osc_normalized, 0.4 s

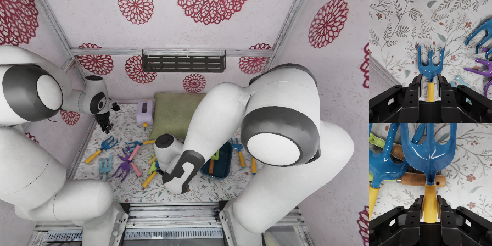R 170 15 55, -4 -3 -100, -19 -98 4, 20. L 426 401 129, -14 17 -97, -58 -81 -5, 23. Camera -129 -35 868, 63 -2 -78, -2 -100 1

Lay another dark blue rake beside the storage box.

[0.176, -0.217, 0.012, -0.090, 0.075, 0.143, 1.00, 0.000, 0.000, 0.000, 0.000, 0.000, 0.000, 0.47]
